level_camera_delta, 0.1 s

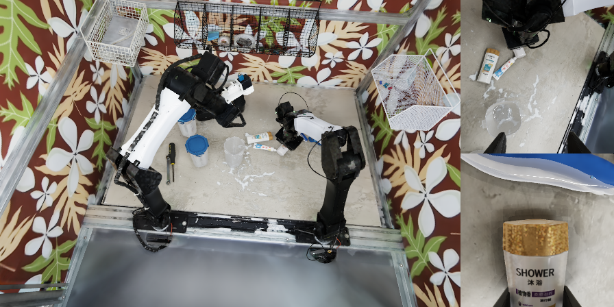R 270 926 536, 15 98 15, 74 0 -68, 40. L 36 611 445, 67 74 5, 40 -29 -87, 49. Camera 944, 1 88 47, 100 -2 0

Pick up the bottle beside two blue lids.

R499470497501498500491 L508499502500501498500
